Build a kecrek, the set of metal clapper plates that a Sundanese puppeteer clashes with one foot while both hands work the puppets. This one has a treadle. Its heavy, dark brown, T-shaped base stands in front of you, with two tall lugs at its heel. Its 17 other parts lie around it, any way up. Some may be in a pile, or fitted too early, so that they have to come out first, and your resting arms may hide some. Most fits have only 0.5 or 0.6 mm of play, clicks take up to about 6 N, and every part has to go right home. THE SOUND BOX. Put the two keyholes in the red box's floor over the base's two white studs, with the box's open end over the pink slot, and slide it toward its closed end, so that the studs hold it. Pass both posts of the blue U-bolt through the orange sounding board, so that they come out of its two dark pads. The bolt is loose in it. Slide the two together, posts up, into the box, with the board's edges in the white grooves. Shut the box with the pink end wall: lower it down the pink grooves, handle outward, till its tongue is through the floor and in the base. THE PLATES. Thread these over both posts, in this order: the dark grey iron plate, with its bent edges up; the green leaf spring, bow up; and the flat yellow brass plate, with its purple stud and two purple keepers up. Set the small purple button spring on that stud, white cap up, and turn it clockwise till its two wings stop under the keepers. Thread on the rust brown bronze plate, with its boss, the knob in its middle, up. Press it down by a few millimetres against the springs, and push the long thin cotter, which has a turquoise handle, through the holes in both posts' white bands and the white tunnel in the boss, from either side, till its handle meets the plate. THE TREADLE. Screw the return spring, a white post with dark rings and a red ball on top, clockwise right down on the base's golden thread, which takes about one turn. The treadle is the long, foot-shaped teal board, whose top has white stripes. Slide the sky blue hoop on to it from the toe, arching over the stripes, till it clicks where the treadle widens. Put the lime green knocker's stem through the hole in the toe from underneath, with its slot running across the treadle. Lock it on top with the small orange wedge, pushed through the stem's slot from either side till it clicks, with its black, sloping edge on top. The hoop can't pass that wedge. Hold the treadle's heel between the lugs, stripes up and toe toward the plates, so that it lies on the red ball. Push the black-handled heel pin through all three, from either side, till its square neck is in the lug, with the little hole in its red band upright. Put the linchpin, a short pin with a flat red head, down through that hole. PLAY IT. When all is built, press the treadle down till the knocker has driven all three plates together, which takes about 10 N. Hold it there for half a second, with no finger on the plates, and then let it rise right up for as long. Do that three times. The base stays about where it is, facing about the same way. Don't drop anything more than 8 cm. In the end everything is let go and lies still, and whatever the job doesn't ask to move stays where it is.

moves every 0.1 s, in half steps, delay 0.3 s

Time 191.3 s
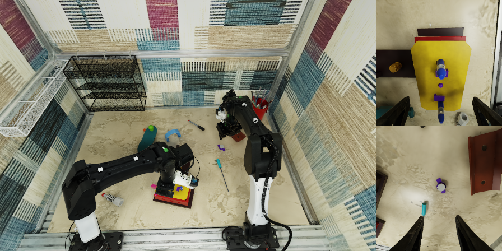C550 R541688387497600508592500540048 L475689328498600498478497403088

R492536509497470495500
R492528509500478497500
R491528508501484498500
R492536501497486497500
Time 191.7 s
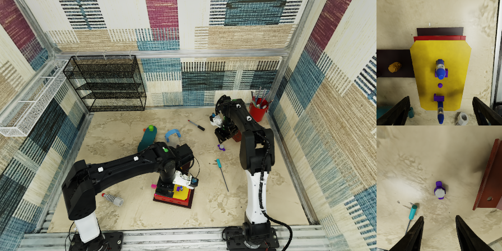C550 R542697389502600502581498559048 L475689327498600498478497403088

R492538494494490498500
R491536495494490498500
R491530495494492498500
R491528495496492499500
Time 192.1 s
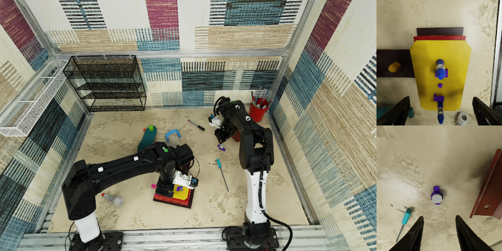C550 R542699391502600504577496564048 L475689327498600498478497403088

R491530492494492498500
R492528491493492499500
R491520492494494501500
R491516489494494501500
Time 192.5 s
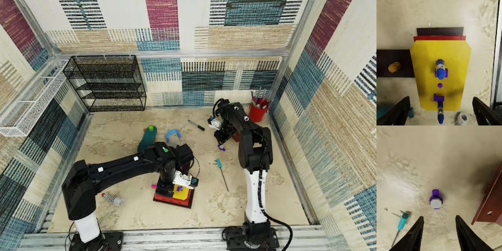C550 R542703391503600504576495565048 L475689327498600498478497403088

R492512488494496501500
R492510488494496501500
R491508489494496501500
R492508491494496501500
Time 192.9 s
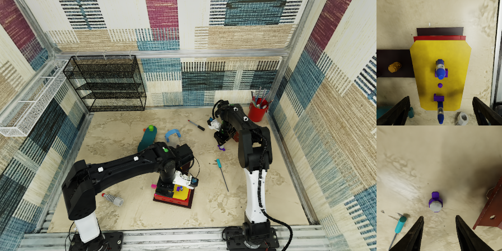C550 R542705391503600504575495566048 L475689327498600498478497403088

R495506491494498501500
R496506492
R498502493
R498498496
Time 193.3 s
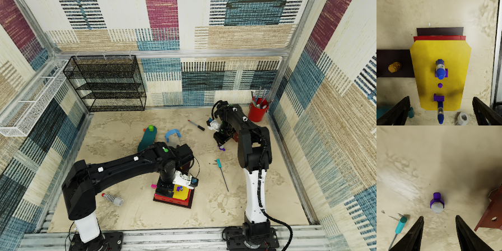C550 R541706391503600503574495567048 L475689327498600498478497403088

hold
hold
hold
hold
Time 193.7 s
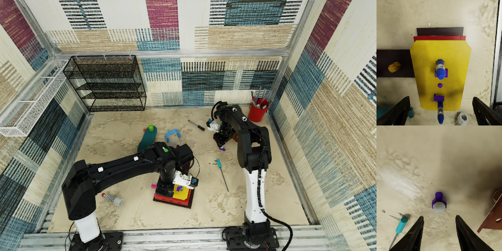C550 R541707390503600501574497568048 L475689327498600498478497403088

hold
hold
R500498503
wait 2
R499512504
R499524504
R499532504
R499534502
R500532497
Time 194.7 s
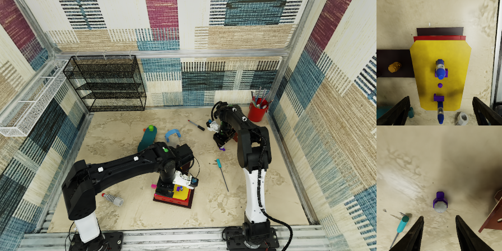C550 R541707390503600501574497568048 L475689327498600498478497403088

R500530500
R500528500
R500530500
R500530497
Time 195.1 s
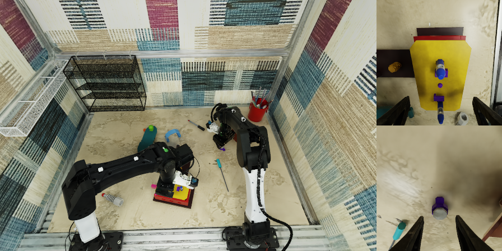C550 R540710390503600501574497568048 L475689327498600498478497403088

R500526497
R500520497
R501514498
R501512496
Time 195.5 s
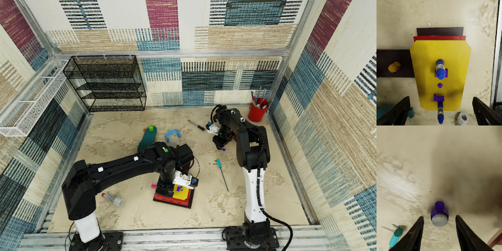C550 R540713390503600501574497568048 L475689327498600498478497403088

R501512496
R501512496498500499460
R501508496498500499460
R501504498500500500473
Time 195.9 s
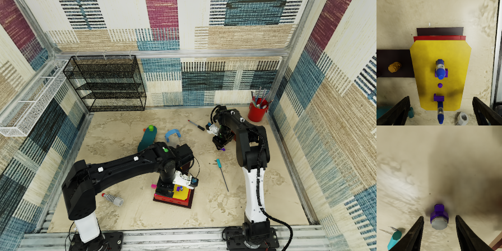C550 R540714391503600502573497568048 L475689327498600498478497403088

R501504498500500500475
R501504498500500500475
R501504498500500500475
R501504498
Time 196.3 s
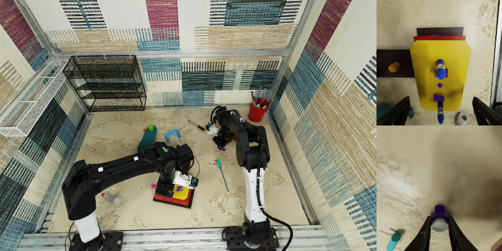C550 R540715390503600501573497568026 L475689327498600498478497403088

R501504498
R501504498
R501504498
R501504498
R501504498
R501504498
R501504498
R501504498
R501504498
R501504498
R501504498
R501504498
R500472497 L465476523504484495500
R498440496500498500490 L430452546505470491500
R479420488503488500490 L411438553509464489500
R462404484506480502490 L414432550510464488500
R447392482513474503490 L423444533509468489500
R459398489515478504490 L448466516505480494500
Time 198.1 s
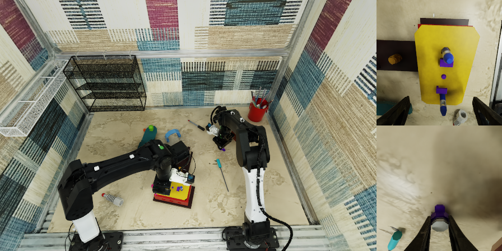C550 R540714389503600500573498568026 L469687331499600498486498401088

R461402488515476504490 L445476516504478495500
R460412482515474504490 L437476526505474497500
R451414475513470506490 L423474533507468495500
R460426480512476505490 L444476524507476495500
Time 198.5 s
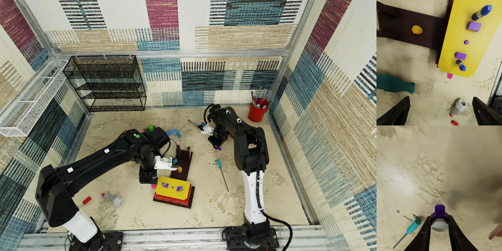C550 R533707386503600501566497575026 L458679337504600503501503400088

R461428472512474505490 L444480521505476497500
R460432467510472503490 L437486523504474498500
R452428460510468503490 L426488527506468499500
R445422457513466503490 L413486529507464498500
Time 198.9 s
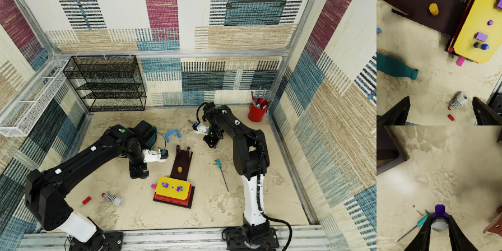C550 R525699384500600506555495583026 L447676342505600506517505402088

R445422454513464503490 L416482526510466498500
R452428452513466503490 L418480523513468497500
R453432450512466502490 L418476520515468497500
R454436446512466502490 L418472517518468497500
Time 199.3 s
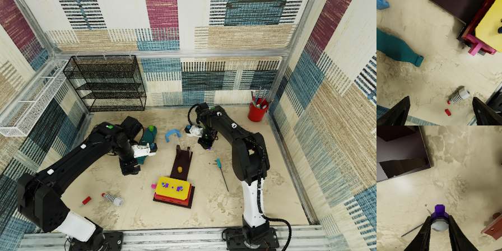C550 R516694378498600509541493591026 L435676346504600507533505406088

R457438449512468502490 L423468517518470497500
R458438444513466500490 L425460515523472498500
R458438444513466500490 L424456513525472498500
R461442447513468500490 L428456508527474499500
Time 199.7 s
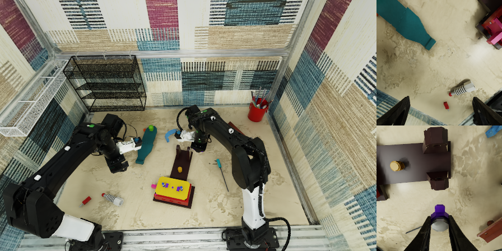C550 R506688370495599511525490596026 L421673348503599511550508414088

R462448442511466499490 L455468507521484499500
R463454438510464498490 L480480509514494499500
R472458446508468499490 L495492512508500499500
R471464442507466498490 L498494512507502501500
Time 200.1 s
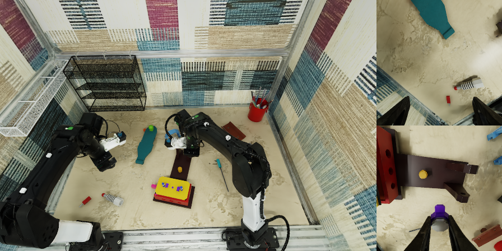C550 R498684363493599513509488599026 L410669348502598520563514423088

R472468437507464498490 L498494512507502501500
R478470448507468498490 L498494512507502501500
R478476442503466497490 L498494509507502501500
R478482442501464496490 L498494506
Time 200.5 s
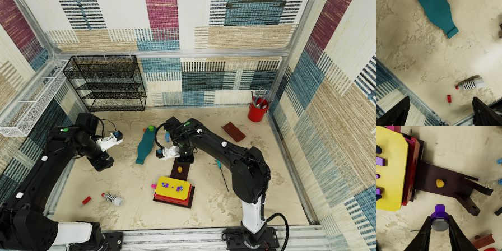C550 R490683353492599512491487599026 L407667348501597523565517426088

R484482453503470497490 L497496503
R485492446499468494490 L499494502
R488500451498470493490
R488502451495470493490
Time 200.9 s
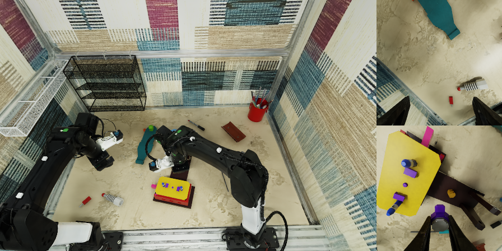C550 R483684342492599510471488595026 L407667349501597525564519426088

R494498466497478495490
R501506474497482495490
R502510478495486493490
R499512476495486493490
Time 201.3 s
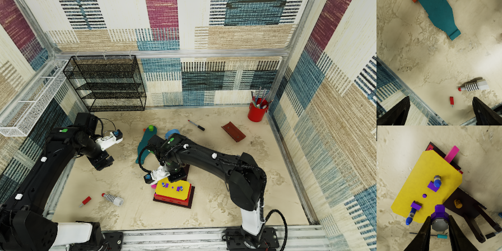C550 R479685334493599507456490589026 L407666350501596526564519426088

R495508478495486496490
R498506480497488497490
R498502483498490499490
R496502486498490499490
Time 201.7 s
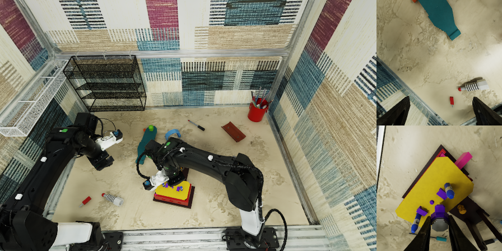C550 R478688331496600505450494586026 L407666350501596526564519426088

R493502486497490500490
R495502491497490500490
R498498493497494500490
R498494496
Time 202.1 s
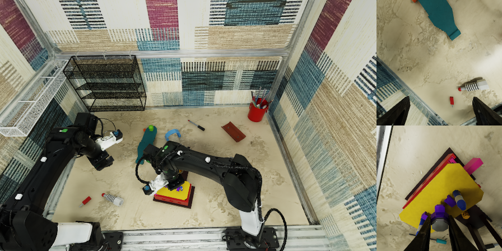C550 R478690329498600504447495584026 L407666350501596526564519426088

R498490496
R498490496
R498490496
R500490497
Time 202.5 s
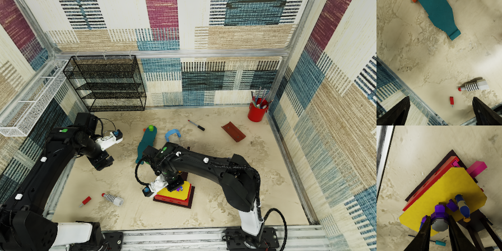C550 R478692328498600503445497583026 L407666350501596526564519426088

R501490498
R500490500
R500490500
R499492502
R497492503
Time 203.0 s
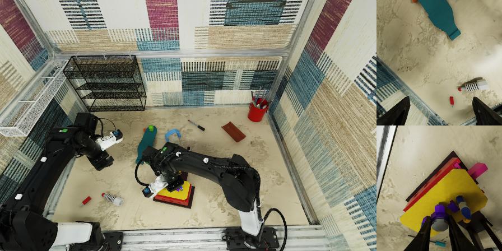C550 R478692327498600502444497583026 L407666350501596526564519426088

R499494502
R499494502
hold
hold
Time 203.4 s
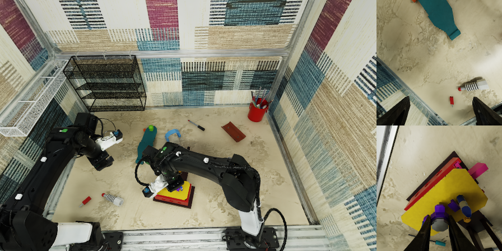C550 R478691327498600502443497582026 L407666349501597526564519426088

hold
R499502502503498500490
R497506503503498497490
R499510504
R499512504
R502514504
R502516504
R502516501
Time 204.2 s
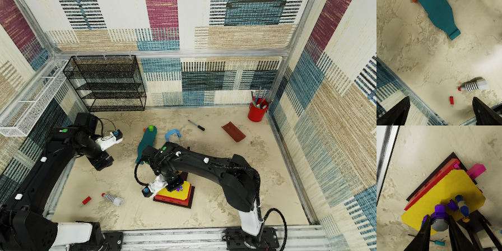C550 R477691327498600502443497582026 L407666349501597526564519426088

R502518501
R502518504
R504520508
R505520507
R508520506
R506522505502500494490
R506524502502500494490
R506526502502502494490
R503528503
R506528502
R506528502
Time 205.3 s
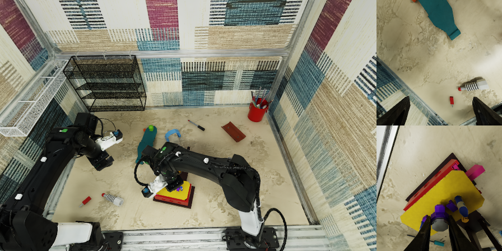C550 R477691327497600503443496582026 L407666349501597526564519426088

R507528501502500494490
R507528501502500494490
R507526501501502493490
R506522502
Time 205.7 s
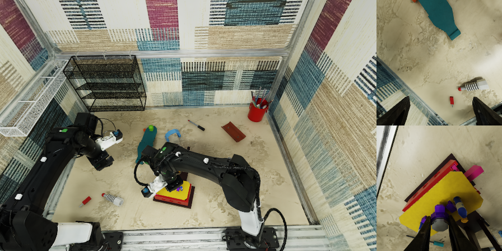C550 R476691327497600503443496582026 L407666349501596526564519426088

R506520502
R504518501
R503510500
R500506500
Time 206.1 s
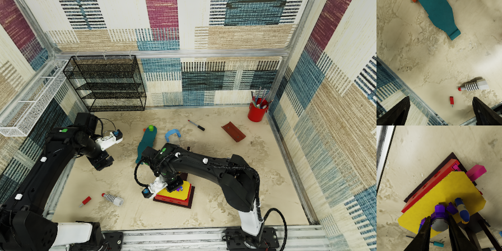C550 R477692327498600504442496582026 L407666349501596526564519426088

hold
hold
R500502500499510502490
R499502502499518502490
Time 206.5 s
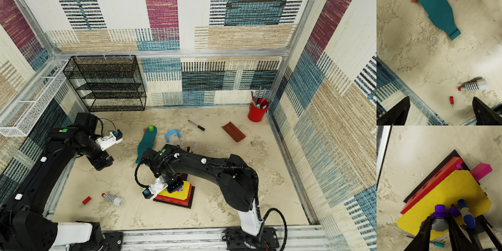C550 R477694327500600504443497582026 L407666349501596526564519426088

R500502500499526502490
R500502503499532502490
R500502503499534502490
R500502503499534502490
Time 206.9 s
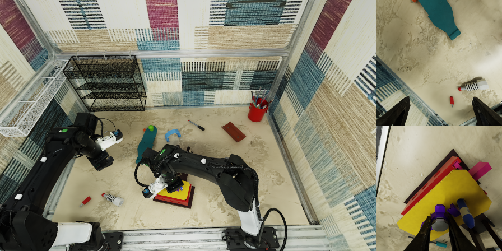C550 R477694327500600504447497585026 L407666349501596526564519426088

R500502503499534502490
R500502503499536502490
R500502503499526502490
R500502503499518502490
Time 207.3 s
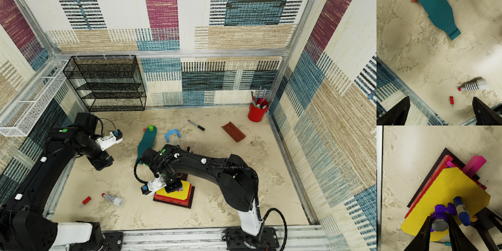C550 R477694327500600504458497591026 L407666349501596526564519426088

R500502503499510502490
hold
hold
hold
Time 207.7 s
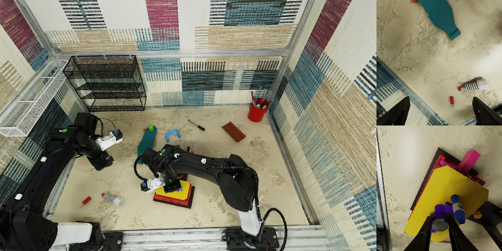C550 R478694327500600504471497596026 L407666349501596526564519426088

hold
hold
hold
hold
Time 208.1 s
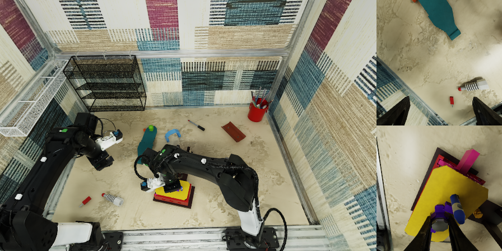C550 R478694327500600504473497596026 L407666349501596526564519426088

R498500499499512502490
R500498500499524502490
R500498500497532503490
R500496500497538503490
R498496499497542503490
R498494499499544502490
R500494500499544502490
